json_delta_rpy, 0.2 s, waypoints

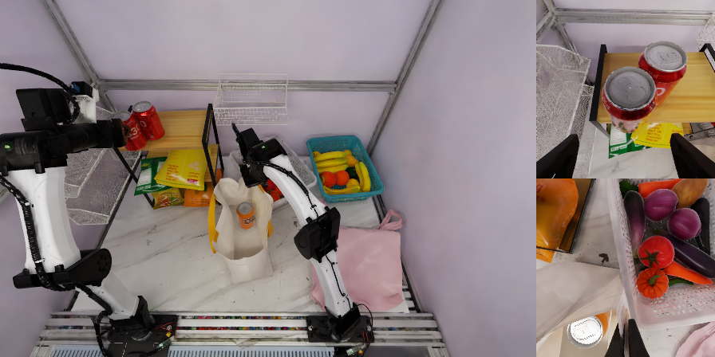R 427 -35 209, 37 12 -92, 38 -92 3, 3. L 394 342 460, 84 4 -54, 5 -100 -1, 79. Camera -108 -78 883, 63 0 -78, 0 -100 1

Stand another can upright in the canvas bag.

{"right": {"position": {"x": -0.2, "y": 2.1, "z": 0.9}, "rotation": {"roll": 0.6, "pitch": -0.1, "yaw": 0.1}, "grip": 0.00}, "left": {"position": {"x": 5.3, "y": -1.7, "z": 18.2}, "rotation": {"roll": 0.4, "pitch": -4.6, "yaw": -0.9}, "grip": 0.86}}
